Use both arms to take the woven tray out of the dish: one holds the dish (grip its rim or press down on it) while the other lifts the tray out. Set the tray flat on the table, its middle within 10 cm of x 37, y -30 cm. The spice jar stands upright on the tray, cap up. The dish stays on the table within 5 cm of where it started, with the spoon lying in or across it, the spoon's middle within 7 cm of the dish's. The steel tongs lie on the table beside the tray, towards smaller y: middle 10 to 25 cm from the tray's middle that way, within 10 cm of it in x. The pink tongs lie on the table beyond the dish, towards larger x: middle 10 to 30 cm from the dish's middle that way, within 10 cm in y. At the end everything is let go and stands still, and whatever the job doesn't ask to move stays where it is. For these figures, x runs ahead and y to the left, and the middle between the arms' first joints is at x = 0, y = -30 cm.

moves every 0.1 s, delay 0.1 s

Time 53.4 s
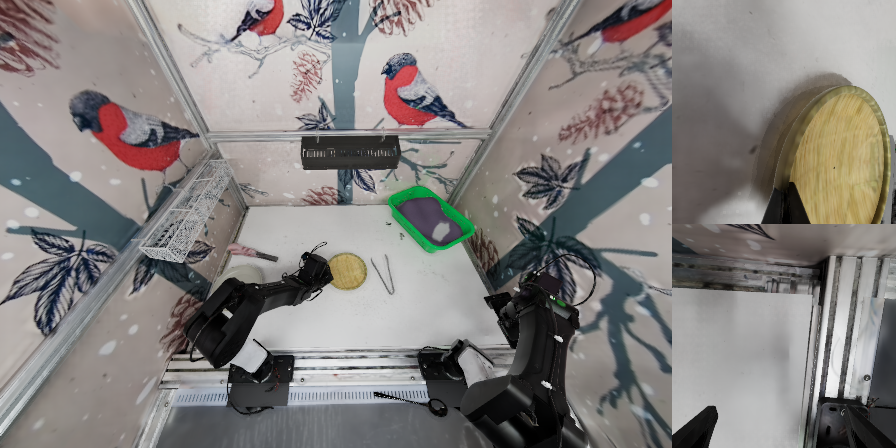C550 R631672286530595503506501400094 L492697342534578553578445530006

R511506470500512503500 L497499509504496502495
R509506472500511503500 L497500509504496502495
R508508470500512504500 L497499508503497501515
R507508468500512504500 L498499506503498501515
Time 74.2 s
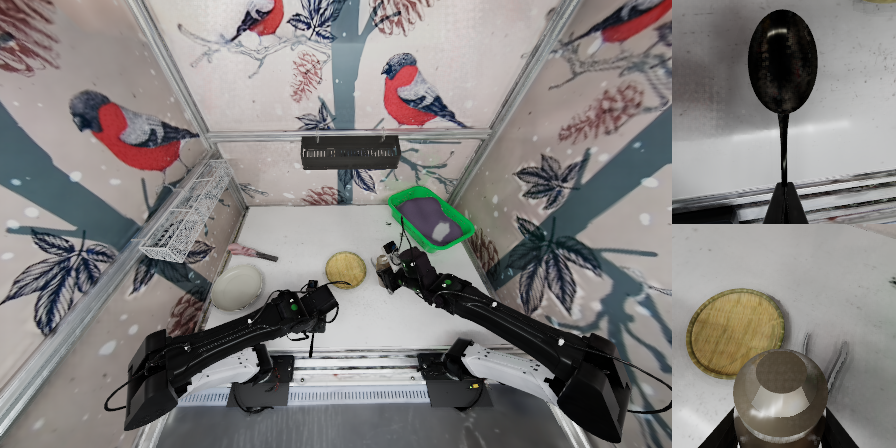C550 R543668333463570561587503550057 L480683294508598516600493495004

R461472525525496516490 L458497517498474501496
R461470525525496516490 L458498516498474501496
R461467525525496517490 L459499514497475501496
R462467524525496517490 L460498513497475501496
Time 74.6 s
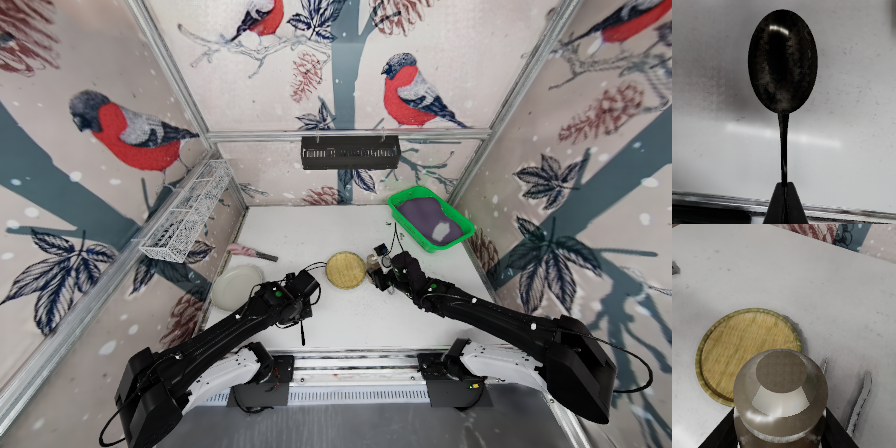C550 R534671336455561566583502555057 L467683301502599516597494525004

R464468523524496517490 L460498513497476500496
R466470521523497517490 L461498513498476500496
R468470520522497517490 L462498514498477500496
R469472518521497516490 L463498515497477501496
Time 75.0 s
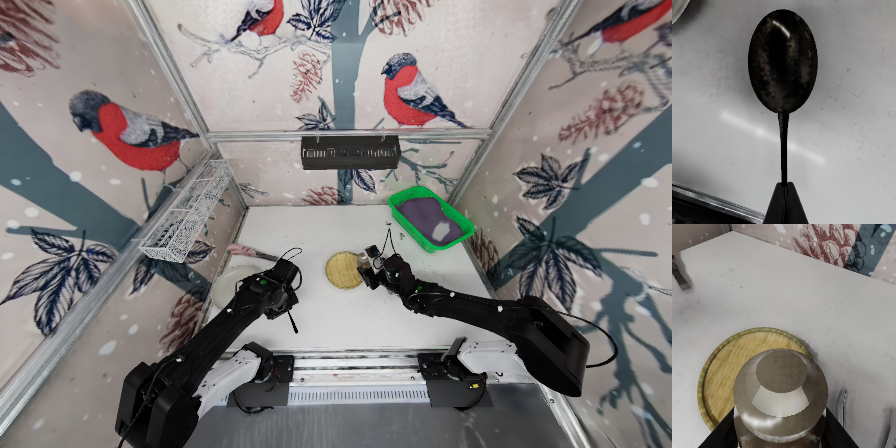C550 R526674340449551569580500560057 L454683306497599513585495552004

R472472517519498516490 L464497517498477500496
R474474515518498515490 L464493521500477500496
R477475514516499514490 L464491524502477500496
R479478513515500513490 L464491525502477500496
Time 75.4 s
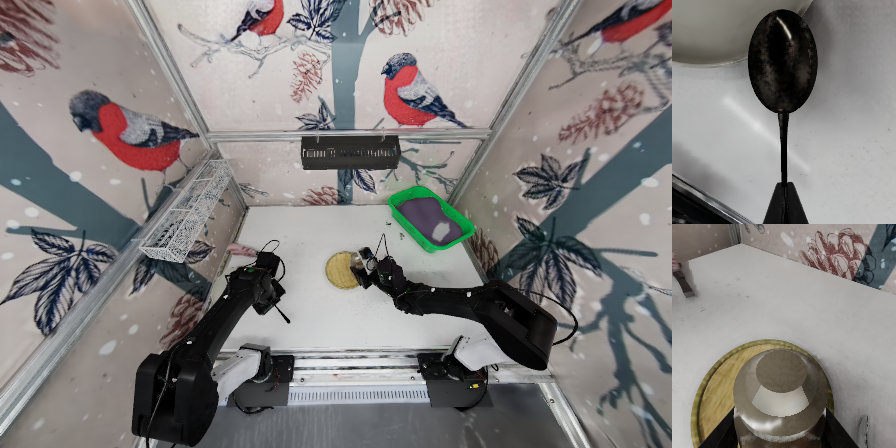C550 R520678343445544571578499562057 L441685310493600506568500574004

R480479512513500513490 L463492525502477501496
R481479513513500513490 L463493525502477501496
R482478514512501512490 L462492525502477501496
R481477515513501513490 L461495525502477502496
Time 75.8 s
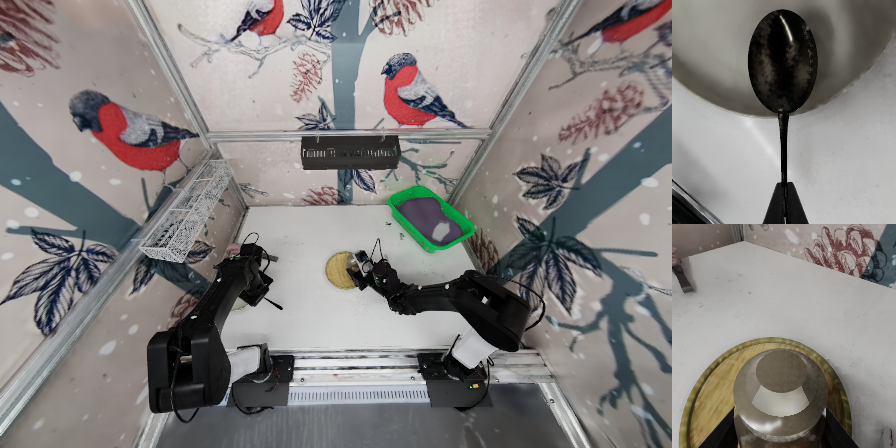C550 R517684345444543571578498563057 L430685316492600502548502587004

R481481514511501511490 L460497524502478502496
R483484512510501510490 L464504520502483502496
R487488509508501508490 L468507517503488502496
R490490506507501507490 L474508514503492503496
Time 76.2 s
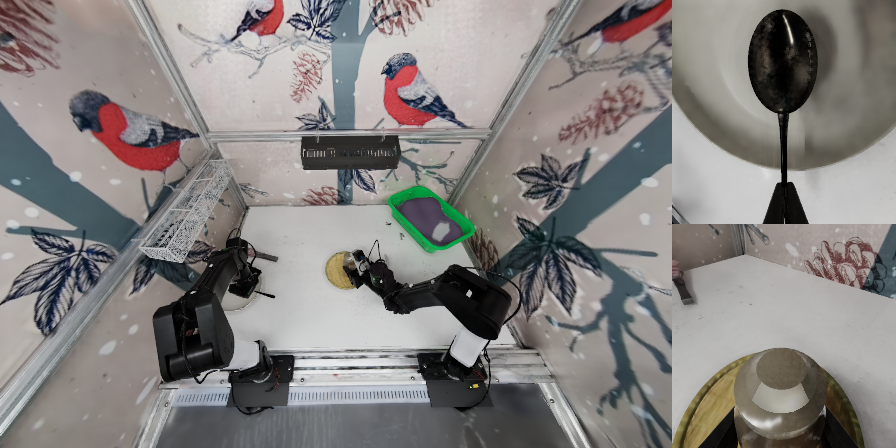C550 R514684347442536573578499563057 L419688321492600499530504595004

R492491504506501506490 L479507513503496503496
R493492503505501505490 L483506511503498503496
R494493503504501505490 L485505509503499503496
R495493502504501504490 L487504507502499502496
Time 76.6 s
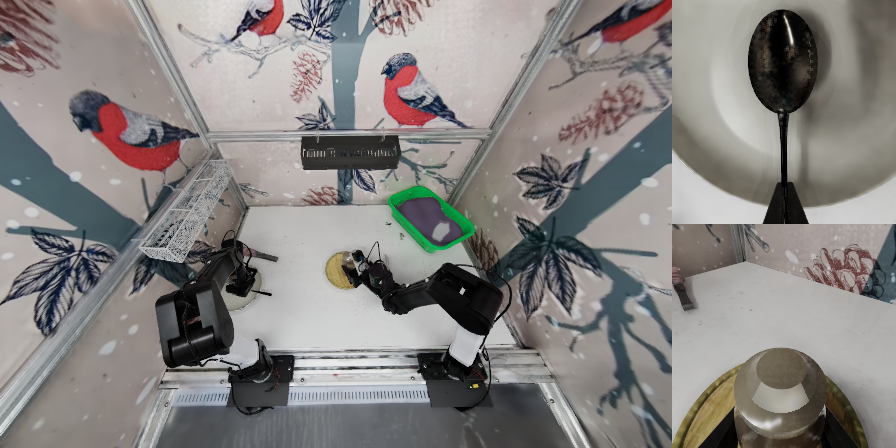C550 R512684348441533574578499562057 L415692324492600500526503597004

R495494502503500504490 L488504505
R495494502503500504490 L491504502
R496496502503500504490 L493504501
R496498502503500504490 L495504501
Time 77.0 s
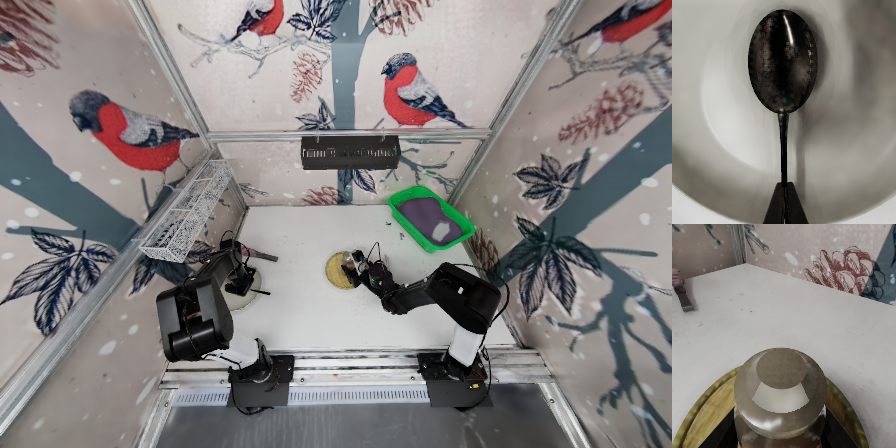C550 R512684348441532574578499562057 L413694325491600501526502597004

R496499501502501503490 L495506499
R497499501502501503490 L496505498
R497499501 L496502498
R497499500 L496500499
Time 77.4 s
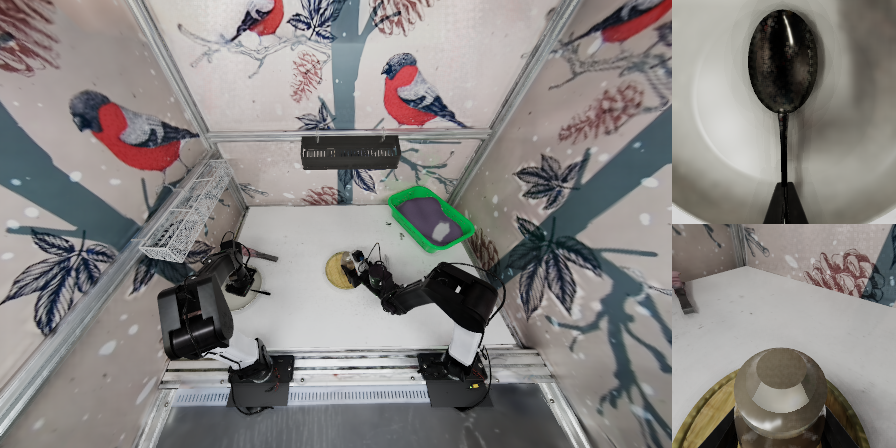C550 R512684349441530575578499562057 L412695326491600501526501597004

R497499500 L496500498
R497499500 L496500498
R497499500 L496500497
R498499500 L497500497
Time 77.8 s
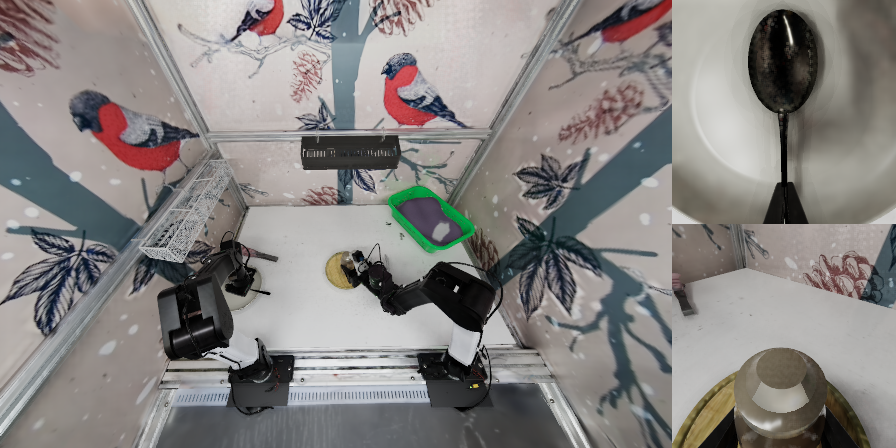C550 R512684349441529575578499562057 L412696326491600502526501597004

L498499498
hold
hold
hold
hold
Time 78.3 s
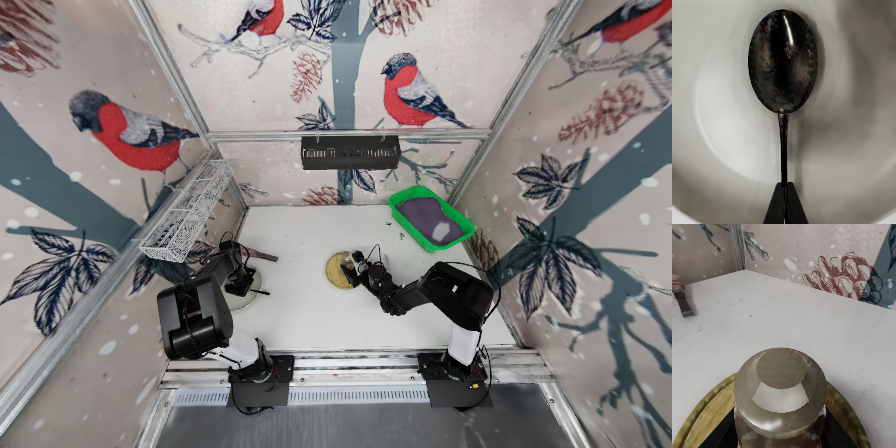C550 R512684349441529576579499562057 L412696326490600501525501597004

hold
hold
hold
hold
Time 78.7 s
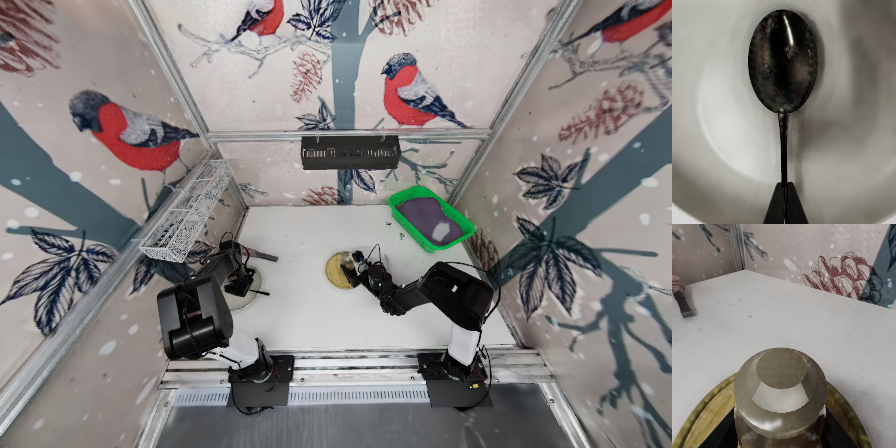C550 R512684349441529576579500561057 L411696325490600501525502597004

hold
hold
hold
R500499500500500500539 L500499501501500500526
R500499500500500500539 L500499501501500500526
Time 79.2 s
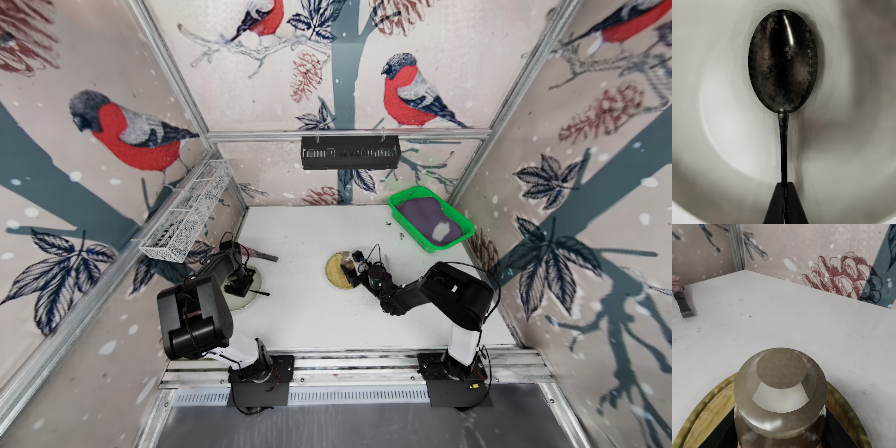C550 R512684349441529576579500561059 L411696325490600500525502597007

R500499500500500500532 L500499501501500500519
hold
hold
hold
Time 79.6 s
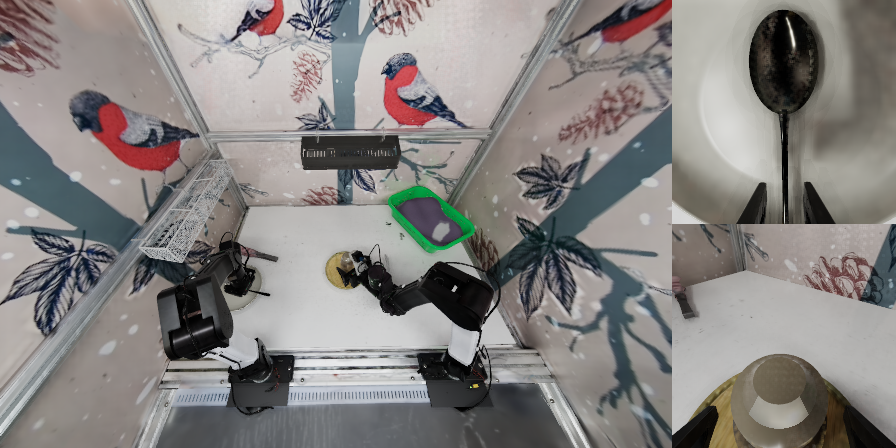C550 R511684349441528576579500562094 L411696325490600500525502597029

hold
R508497491 L502485501
R516493482 L504470501
R522488474 L511463499
R523480471 L517462498
R520477475 L523473492
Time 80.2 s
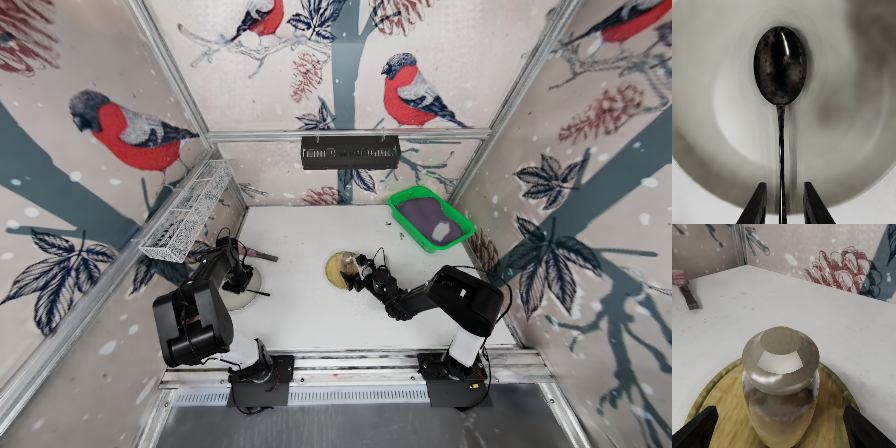C550 R515684345441531575578500562094 L411690326490599502525501597029

R518481479 L524483489497499499500
R516487483 L520489490497498500500
R512495489 L512492493498498500500
R512498490 L509493494
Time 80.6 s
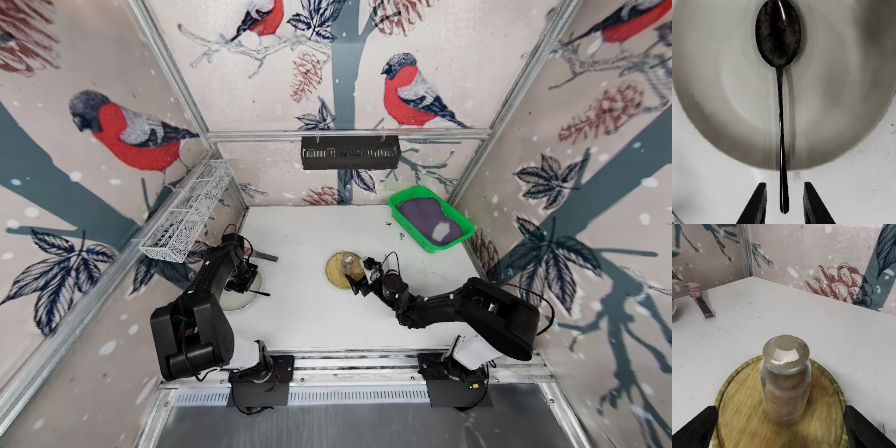C550 R519676337439527575578500563094 L418683324490599502527501596029

R511499491 L508493495
R511497490 L509493497
R510495491 L510494497
R510496492 L509494497
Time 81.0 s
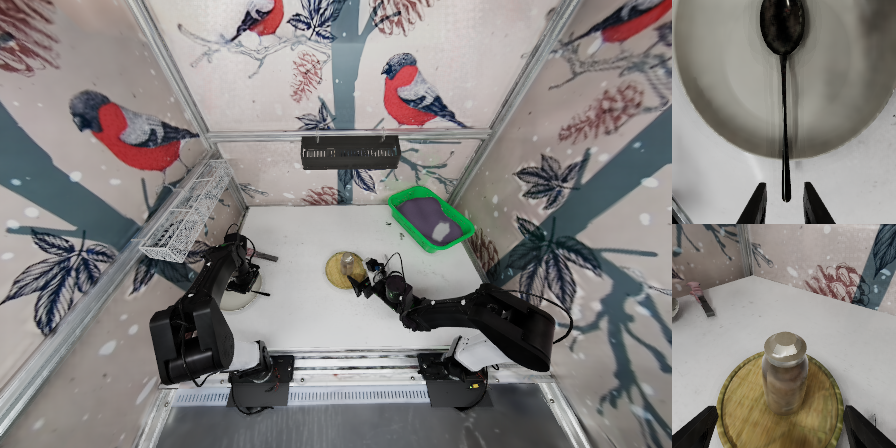C550 R521674335440528575578500563094 L421682323490600501526501596029

R510498491 L508494497
R510498491 L508494497
R509499493 L506495497
R508501495 L505496498
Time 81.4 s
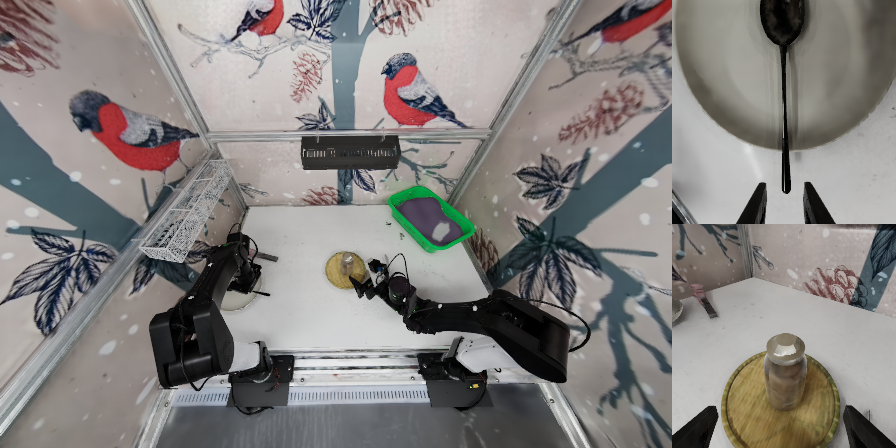C550 R522672333439527575578500563094 L422681322490600501526501597029

R506503497 L503497498
R506504497 L503497499
R505502497 L502497499
R505502497 L502497499
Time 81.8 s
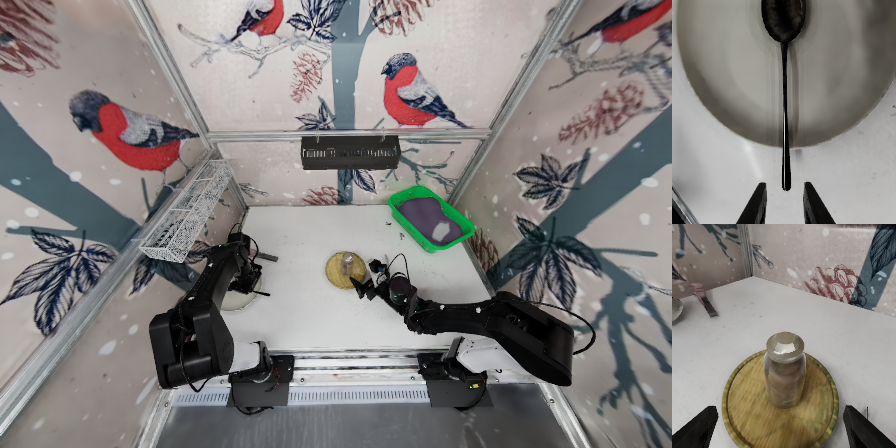C550 R523672333440528575578500563094 L423681322490600501526501597029

R504501498 L502497499
R502499499 L501497500
hold
hold
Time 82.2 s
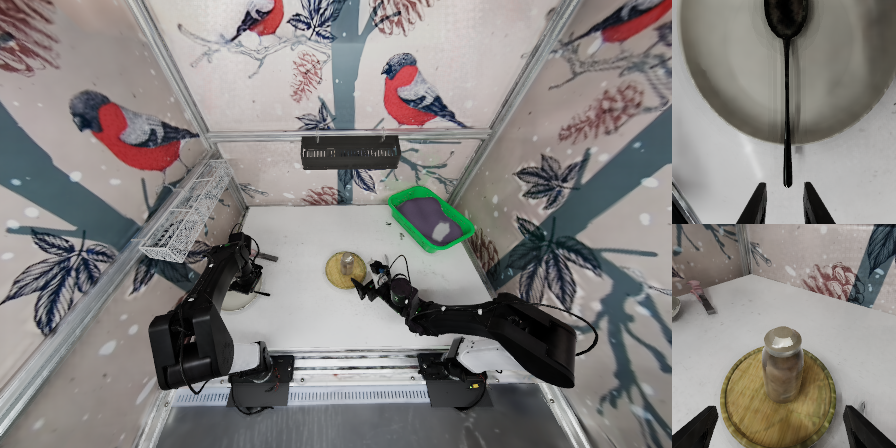C550 R524673332441529575578500562094 L424680321490599501525502597029

hold
hold
hold
hold
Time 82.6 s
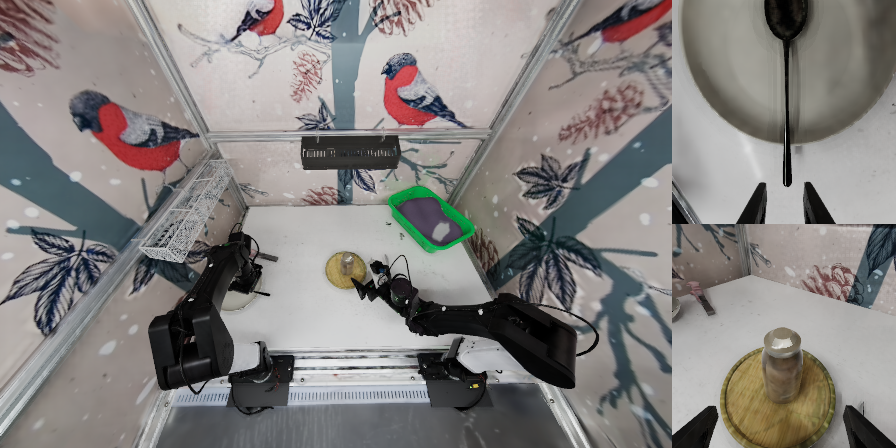C550 R524672332441528575579500562094 L423680321490599501525502597029

hold
hold
hold
hold
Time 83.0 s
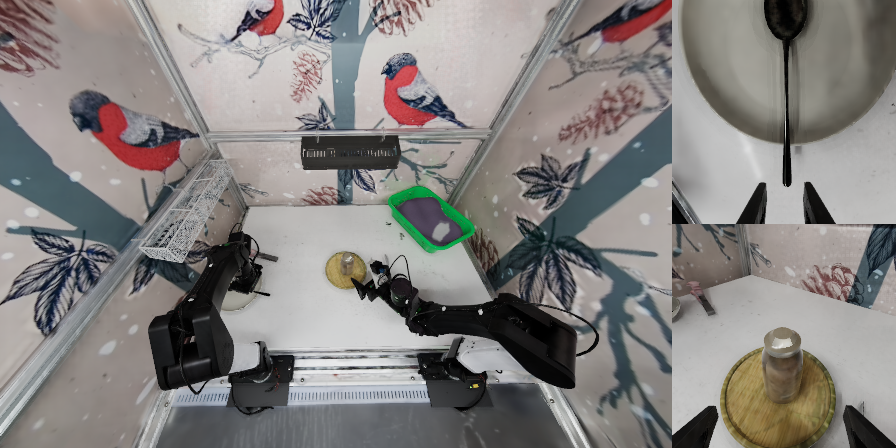C550 R524672332441528575579500562094 L423680322490599501525502597029

hold
hold
hold
hold
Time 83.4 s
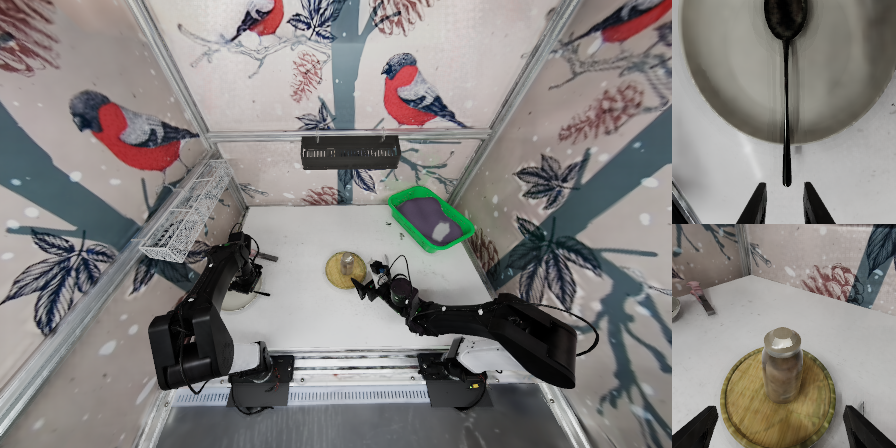C550 R524672332441528575579500562094 L423680322490599501525502597029

hold
hold
hold
hold
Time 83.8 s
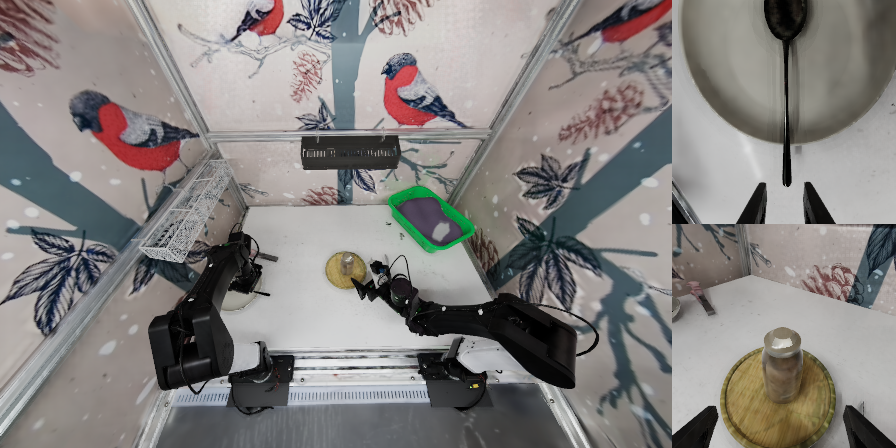C550 R524672332441528575579500562094 L423680322490599501525502597029

done
